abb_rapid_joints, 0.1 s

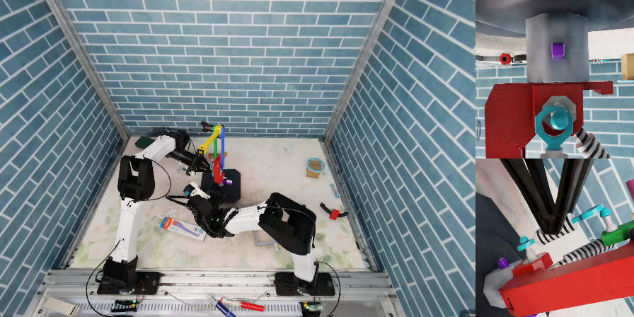R joints 64 108 57 18 60 -30, 322 24 132, 96 0 -28, 24 -50 83, 23. L joints -13 142 123 -76 64 -84, 423 53 117, -23 -87 -43, 96 -27 2, 12. Camera -151 -63 861, 65 -1 -76, 0 -100 1
T_ROB_R: MoveAbsJ [64.0,108.5,56.8,18.4,59.9,-30.4], vmax, fine, tool0;
T_ROB_R: g_MoveTo 22.8;
T_ROB_L: MoveAbsJ [-12.6,142.0,123.1,-75.6,64.4,-83.5], vmax, fine, tool0;
T_ROB_L: g_MoveTo 11.9;

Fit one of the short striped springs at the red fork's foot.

T_ROB_R: g_MoveTo 23.4;
T_ROB_L: MoveAbsJ [-12.7,141.7,123.5,-75.5,65.7,-83.6], vmax, fine, tool0;
T_ROB_L: g_MoveTo 0.0;
